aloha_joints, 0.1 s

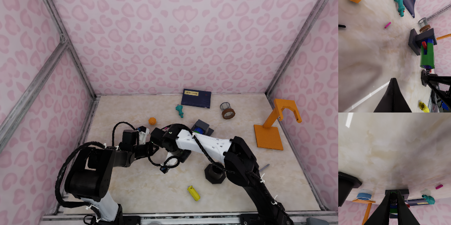R joints 56 132 112 -74 21 -80, 289 22 66, 26 -25 -93, 68 73 -1, 13. L joints -9 96 33 17 38 -24, 333 145 43, 43 -69 -58, -20 -70 69, 0. Camera -108 85 871, 63 -1 -78, -1 -100 0
[-0.161, 1.684, 0.573, 0.292, 0.659, -0.412, 0.00, 0.984, 2.303, 1.963, -1.297, 0.373, -1.400, 0.14]

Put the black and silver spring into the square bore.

[-0.161, 1.684, 0.573, 0.292, 0.659, -0.413, 0.00, 0.965, 2.306, 1.961, -1.293, 0.373, -1.401, 0.00]
